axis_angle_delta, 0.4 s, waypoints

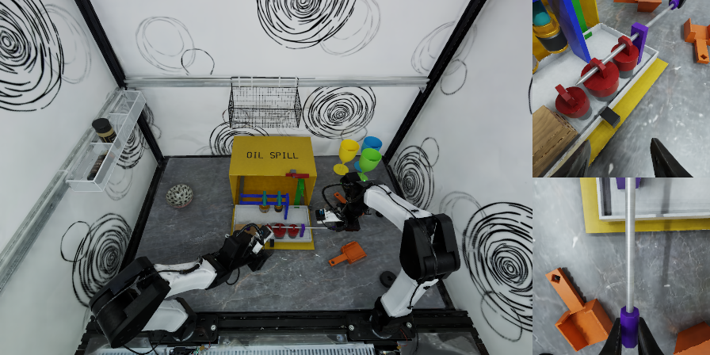R 310 -222 84, 0 16 -99, 100 -2 -1, 15. L 236 53 78, 51 -64 -58, -78 -62 0, 55. Camera -119 63 901, 64 -2 -77, -1 -100 1

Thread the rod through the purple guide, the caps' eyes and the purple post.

right position: 0.1 0.5 -0.1; rotation: 0.33 0.71 0.62 0.2; gripper: 1.3
left position: 0.0 0.0 0.0; gripper: 5.4
